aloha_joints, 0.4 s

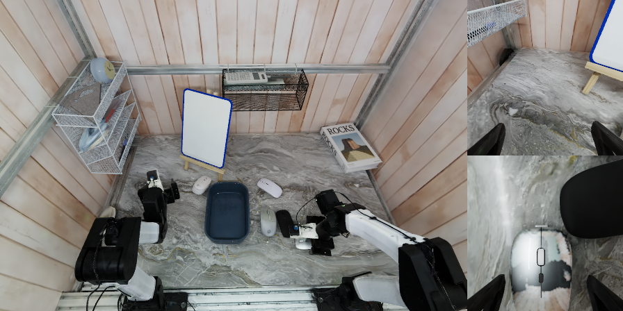R joints 12 76 34 -43 -12 -74, 188 -227 25, 3 23 -97, 100 -7 2, 83. L joints 0 92 22 51 -12 -4, 396 337 102, 93 19 -32, 20 -98 -1, 90. Camera -104 60 881, 63 -2 -77, -3 -100 0
[-0.002, 1.597, 0.387, 0.886, -0.207, -0.065, 1.00, 0.213, 1.325, 0.600, -0.752, -0.204, -1.291, 0.93]

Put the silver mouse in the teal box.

[-0.002, 1.597, 0.387, 0.886, -0.207, -0.065, 1.00, 0.215, 1.330, 0.592, -0.754, -0.201, -1.284, 0.92]
